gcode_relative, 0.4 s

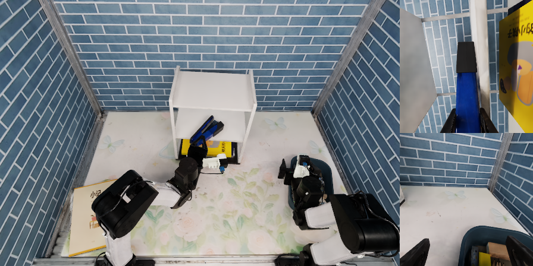R 355 -337 116, 97 -20 -14, -18 -97 14, 93. L 410 42 192, 96 -26 3, 5 9 -99, 26. Camera -127 63 890, 64 -2 -77, -1 -100 1

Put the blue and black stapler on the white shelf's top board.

T2 G91 G1 X-28.2 Y7.7 Z18.1 A-3.7 B2.3 C0.1 S0.0
